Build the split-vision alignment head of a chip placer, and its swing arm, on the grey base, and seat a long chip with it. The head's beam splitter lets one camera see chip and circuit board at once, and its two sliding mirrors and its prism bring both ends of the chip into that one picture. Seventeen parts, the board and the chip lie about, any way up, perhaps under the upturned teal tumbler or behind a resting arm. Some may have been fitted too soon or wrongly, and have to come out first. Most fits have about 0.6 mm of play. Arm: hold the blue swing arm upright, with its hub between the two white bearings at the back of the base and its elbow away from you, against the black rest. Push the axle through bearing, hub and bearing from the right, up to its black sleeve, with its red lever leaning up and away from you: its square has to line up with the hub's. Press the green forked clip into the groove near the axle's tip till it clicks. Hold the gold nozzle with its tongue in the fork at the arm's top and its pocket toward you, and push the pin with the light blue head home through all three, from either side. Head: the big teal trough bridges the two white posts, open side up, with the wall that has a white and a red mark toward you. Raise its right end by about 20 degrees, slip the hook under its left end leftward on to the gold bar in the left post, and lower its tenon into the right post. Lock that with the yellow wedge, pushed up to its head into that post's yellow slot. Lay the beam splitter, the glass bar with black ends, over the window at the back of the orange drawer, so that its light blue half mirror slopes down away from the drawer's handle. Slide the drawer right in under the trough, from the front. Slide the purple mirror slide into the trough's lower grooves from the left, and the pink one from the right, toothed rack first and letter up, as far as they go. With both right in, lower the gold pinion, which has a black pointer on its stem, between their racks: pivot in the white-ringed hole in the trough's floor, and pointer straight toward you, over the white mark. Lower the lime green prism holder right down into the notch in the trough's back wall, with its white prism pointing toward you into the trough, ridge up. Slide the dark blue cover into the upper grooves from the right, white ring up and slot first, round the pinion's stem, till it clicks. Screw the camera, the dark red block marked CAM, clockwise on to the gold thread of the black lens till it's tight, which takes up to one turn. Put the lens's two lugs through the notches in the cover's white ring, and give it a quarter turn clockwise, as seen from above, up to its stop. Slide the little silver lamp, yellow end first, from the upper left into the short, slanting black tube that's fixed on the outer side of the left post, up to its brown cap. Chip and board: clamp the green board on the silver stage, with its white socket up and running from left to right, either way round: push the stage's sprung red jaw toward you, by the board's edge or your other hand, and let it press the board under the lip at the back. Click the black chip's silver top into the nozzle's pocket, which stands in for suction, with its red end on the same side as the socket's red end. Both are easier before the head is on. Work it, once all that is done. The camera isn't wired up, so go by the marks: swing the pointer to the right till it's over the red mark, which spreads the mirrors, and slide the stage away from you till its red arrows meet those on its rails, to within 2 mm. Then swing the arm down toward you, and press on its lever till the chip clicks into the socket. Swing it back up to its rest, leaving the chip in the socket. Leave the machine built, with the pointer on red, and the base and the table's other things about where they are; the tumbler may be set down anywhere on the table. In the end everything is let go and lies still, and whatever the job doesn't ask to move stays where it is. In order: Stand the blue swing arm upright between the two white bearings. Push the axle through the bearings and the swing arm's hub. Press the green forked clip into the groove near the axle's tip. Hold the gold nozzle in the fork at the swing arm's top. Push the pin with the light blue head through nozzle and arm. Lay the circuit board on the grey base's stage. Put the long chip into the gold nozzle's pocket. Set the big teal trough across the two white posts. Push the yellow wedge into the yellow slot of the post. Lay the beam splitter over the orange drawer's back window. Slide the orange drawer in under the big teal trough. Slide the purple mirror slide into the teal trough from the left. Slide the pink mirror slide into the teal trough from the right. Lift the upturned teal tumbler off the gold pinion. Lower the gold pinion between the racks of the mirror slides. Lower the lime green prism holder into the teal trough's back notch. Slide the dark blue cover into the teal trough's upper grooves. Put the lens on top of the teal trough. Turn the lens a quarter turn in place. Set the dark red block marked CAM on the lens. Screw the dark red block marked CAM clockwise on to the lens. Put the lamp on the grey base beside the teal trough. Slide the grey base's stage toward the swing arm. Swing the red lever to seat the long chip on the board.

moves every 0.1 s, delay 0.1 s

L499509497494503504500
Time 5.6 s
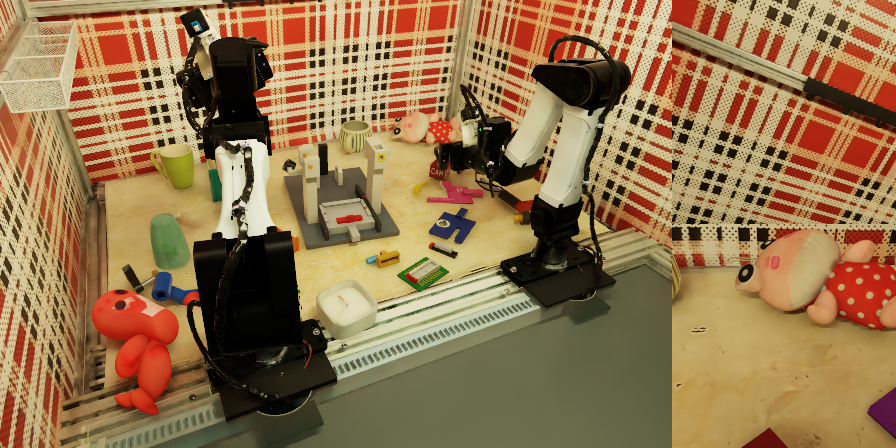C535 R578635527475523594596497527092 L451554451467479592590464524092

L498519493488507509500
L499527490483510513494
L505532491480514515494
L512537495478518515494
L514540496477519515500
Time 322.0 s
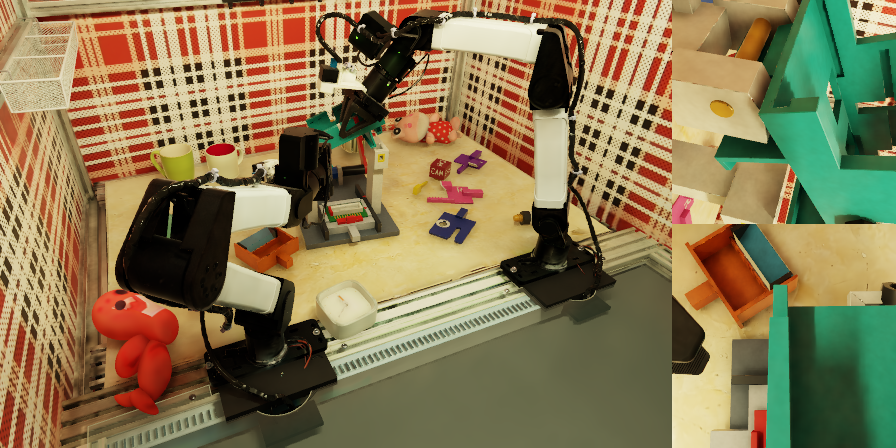C535 R503601472440578485476500597007 L494610460520520596495402521054

R491502496498498504494
R492502496498498504494
R492501496499497504494
R492501496499497504494
R494500496499498503494
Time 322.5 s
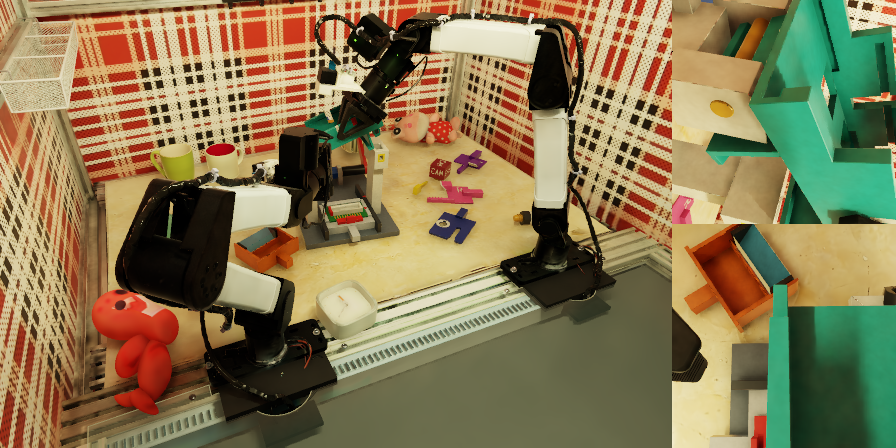C535 R503602471439578485475500597007 L494610460520520596495402521054

R495500496499498503494
R495500497499498503494
R495500497499498503494
R494500497499498503494
R494500496499498502494
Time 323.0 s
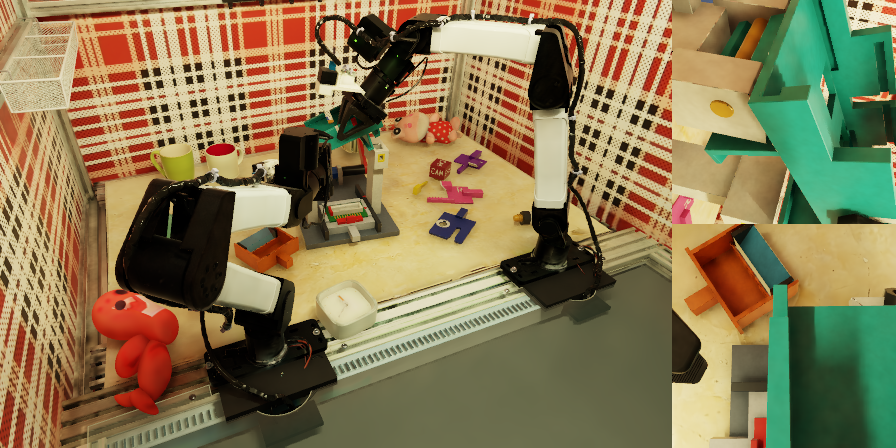C535 R503602471439577484475500597007 L494610460520520596495402521054

R494500497499498502494
R494499497499498502494
R494500496499498502494
R494499497499498502494
R498502499498499505494
R501504502498500507494
R504506503497500509494
R505505503497501510494
R507506504497500511494
R508506504497501511494
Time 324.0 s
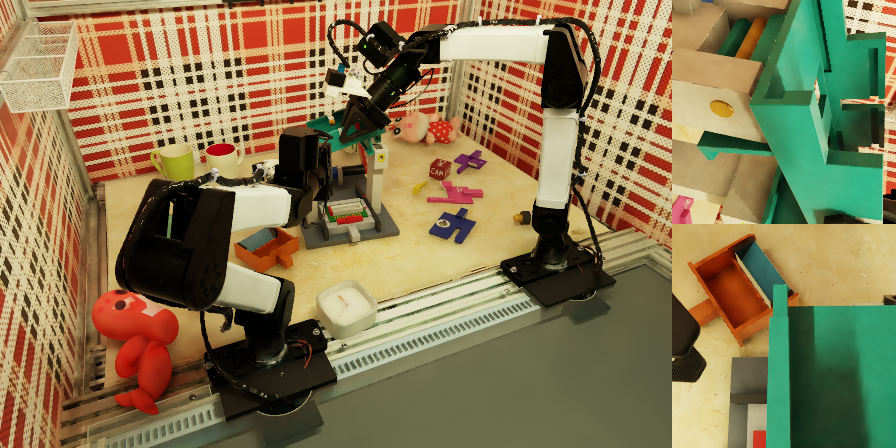C535 R504604472430569482475500597007 L494610460520520596495402521054

R508507504496501511494
R507506504496501511494
R506506503497501509494
R505506503497501508494
R504507503497501509494
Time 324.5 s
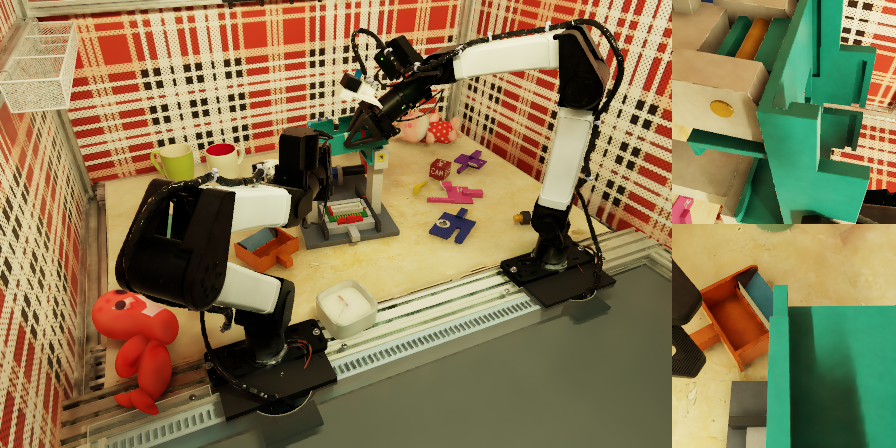C535 R506607472420557480475500597007 L494610460520520596495402521054

R504507503497501509494
R503505503498501506494
R502503502
R501502502
R501501502
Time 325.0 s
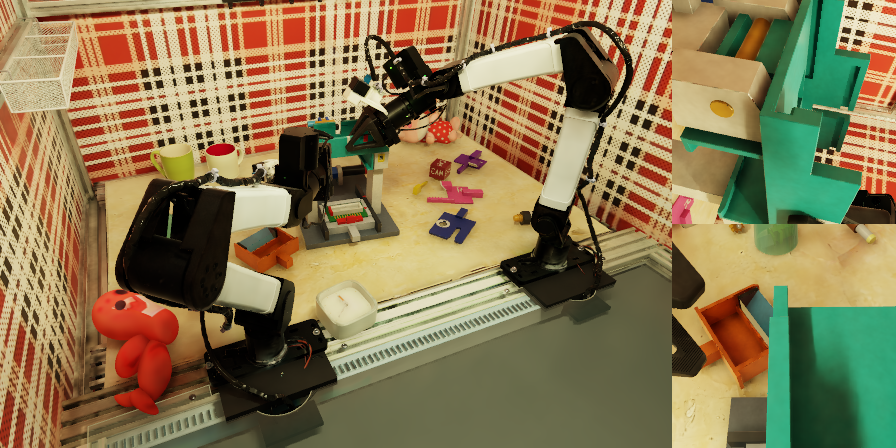C535 R507608472416550478475500597007 L494610460520520596495402521054

R501501502
R501502502
R501502502
R501501502
R501501502
R501502502
R501502502
R501501502
R501501501
hold
R501501501500501499518
R501501501500501499518
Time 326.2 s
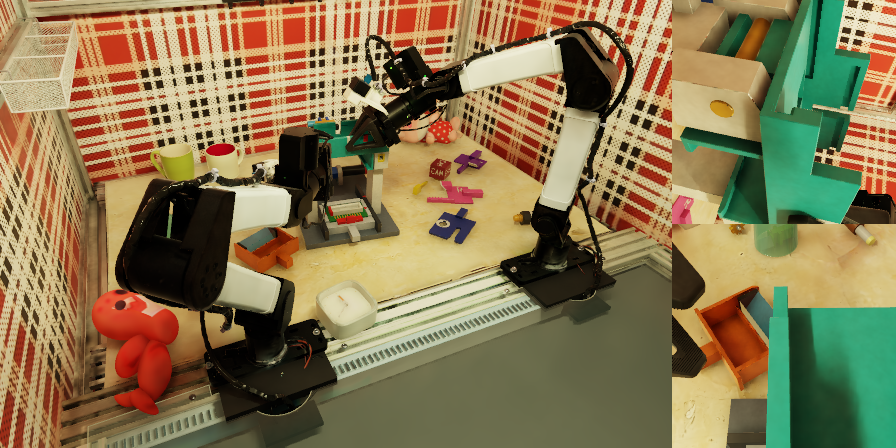C535 R507608472416549478475500597009 L494610460520520596495402521054

R501502501500501499514
R503504499499501497500
R503505499499501497500
R503505499499501497500
R503504500499501497500
R503504500499501497500
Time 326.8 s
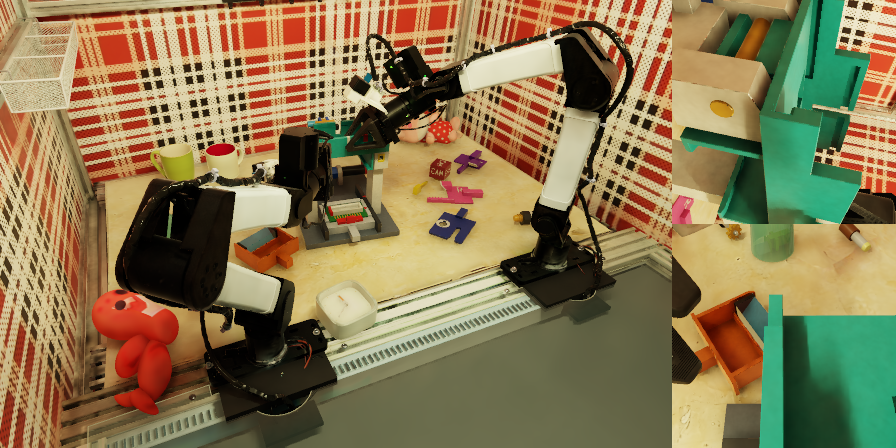C535 R506608473415549479475499597023 L494610460520520596495402521054

R502503500
hold
hold
hold
R500498500
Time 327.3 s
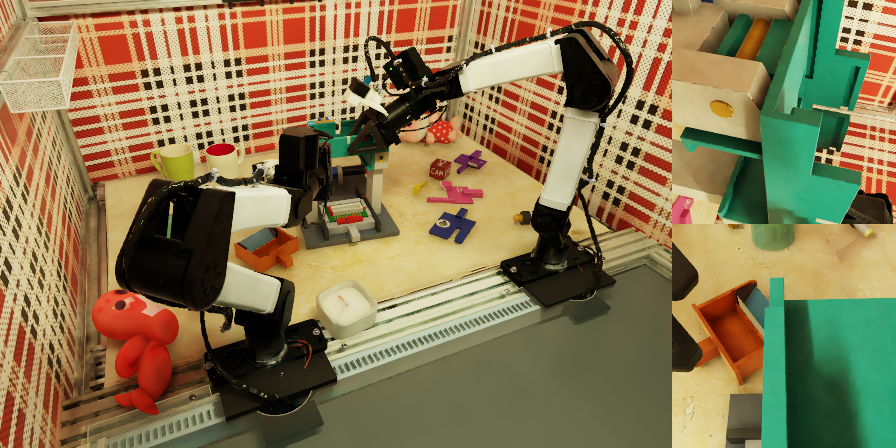C535 R507609473416550479476501597023 L494610460520520596495402521054

R499498500
R499498500
R499498500
R499498501
R499498501
R499498501
R511490504
R523483507
R527477509496505497500
R525471507492509494500
R519472505488512491500
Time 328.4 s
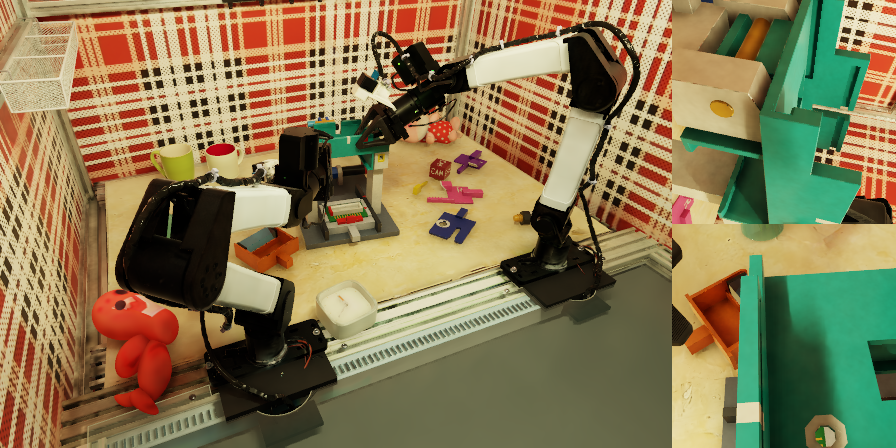C535 R512606476417552482481503598023 L494610460520520596495402521054

R518478508486515488500
R522491514484518486500
R524500516483520485500
R525509517483521485500
R524512517483521485500
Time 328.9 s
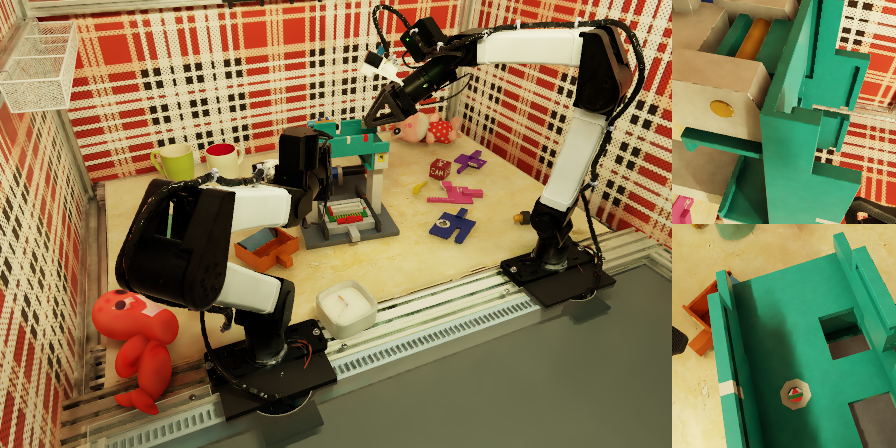C535 R518599481420559489501520598023 L494610460520520596495402521054

R522514517484521486500
R521514518485521486500
R520517519486522486505
R519519519486522486500
R519521520486523487500
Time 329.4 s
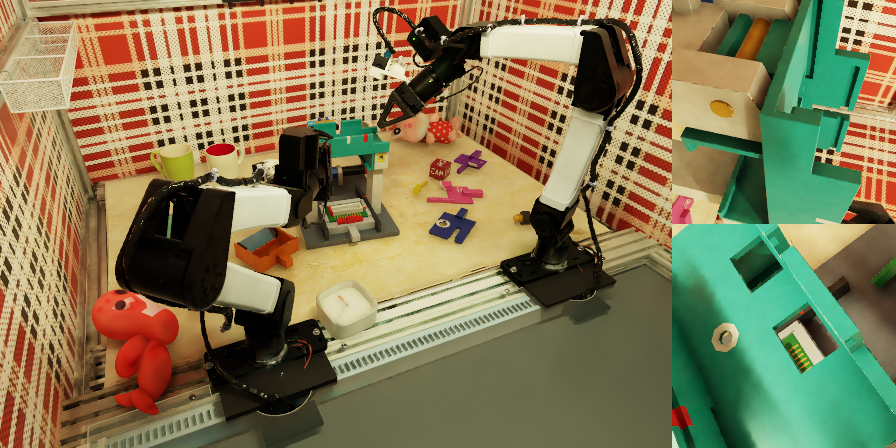C535 R526603487428570497530534589026 L494610460520520596495402521054

R519521520486523487500
R519521520486523487500
R519520520487523487500
R519520520488524488500
R520520519488524488500
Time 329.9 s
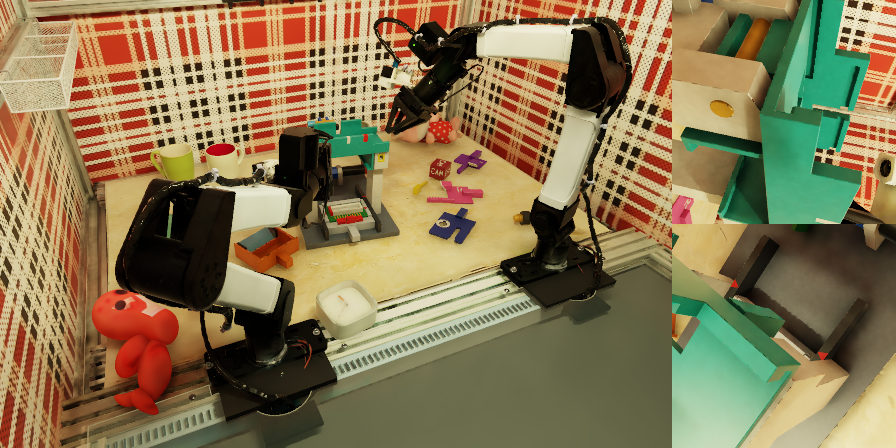C535 R534610495441580504560541568028 L494610460520520596495402521054

R520520520489525488506
R520520520489525487506
R520520520490525487505
R521520520490525488500
R522521520491525488500
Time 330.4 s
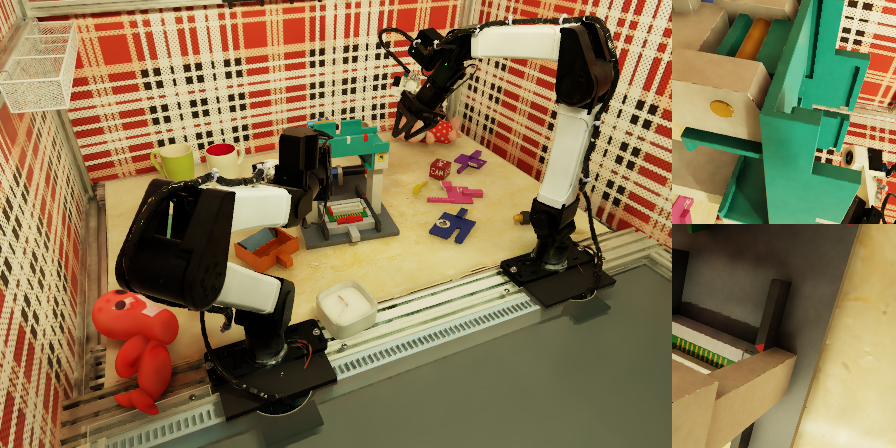C535 R539616501452587508580540544034 L494610460520520596495402521054

R522521520491526488500
R521521520492526488500
R521521520492526488500
R522522519493526487500
R523523519493527487500
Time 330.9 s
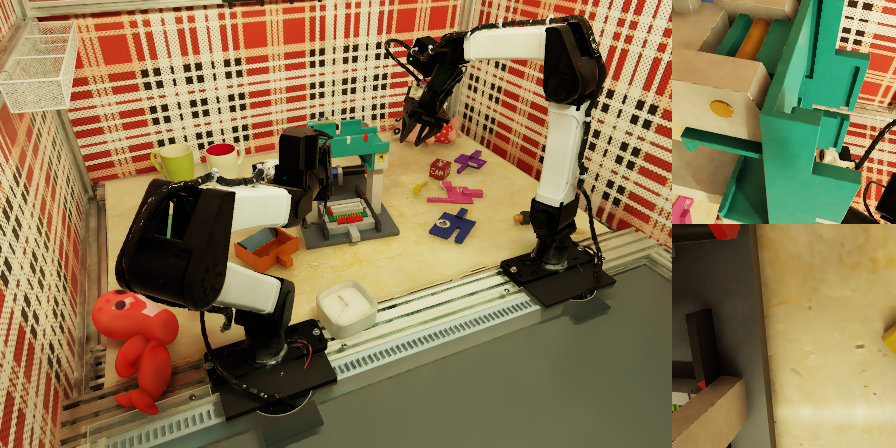C535 R546623508466593511594532514035 L494610460520520596495402521054

R522525517494527487500
R522526517494527487500
R521527515495527487500
R520528515496527486500
R518528512497525487500
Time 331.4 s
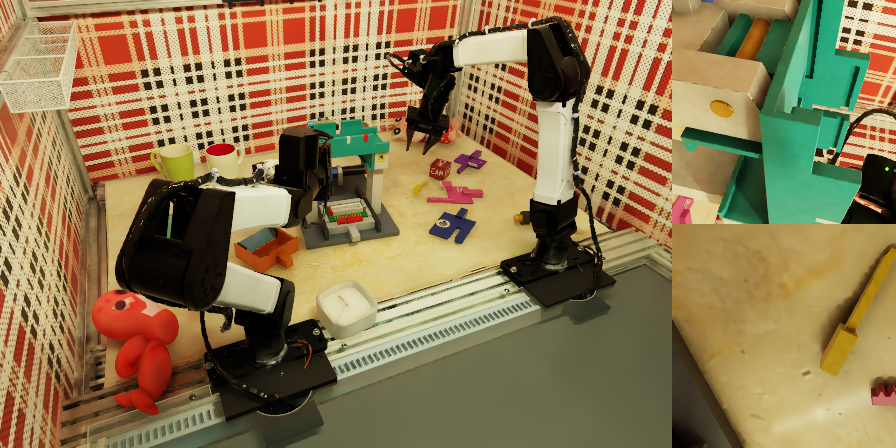C535 R552633514484598512596518479035 L494610460520520596495402521054

R516526510498523488500
R513522507499520489500
R510515505500513491500
R509514505500511492500
R508512505500509493500
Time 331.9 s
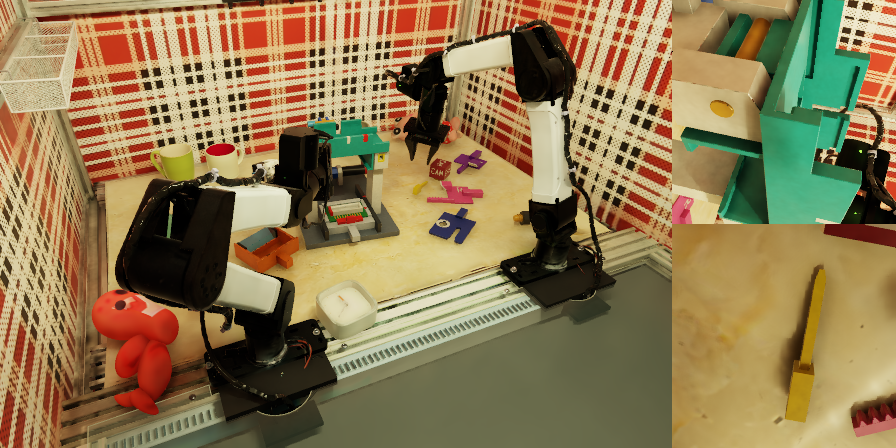C535 R556640516496599512590509457035 L494610460520520596495402521054

R507513504500509493500
R507513504500509493500
R507513504501508493500
R506513504501508493500
R505511503500506493500
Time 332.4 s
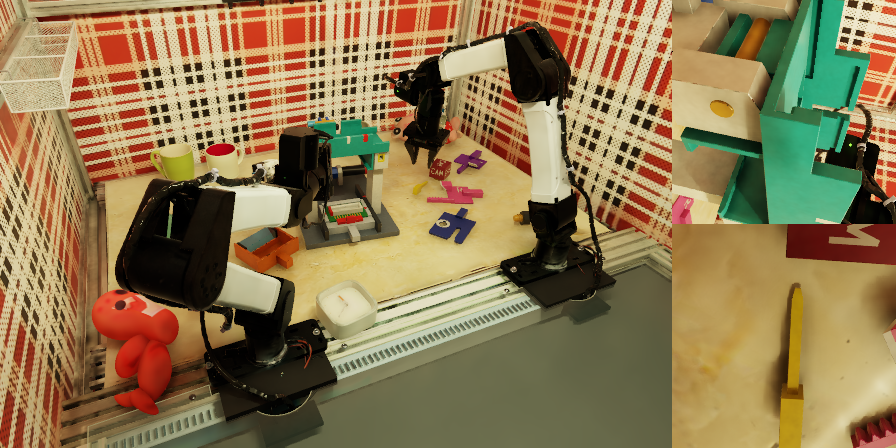C535 R557643518501599512585505448035 L494610460520520596495402521054

R505509501500504494500
R504507501500502495500
R505504500500501495500
R504504499500500495500
R504504499500499495500
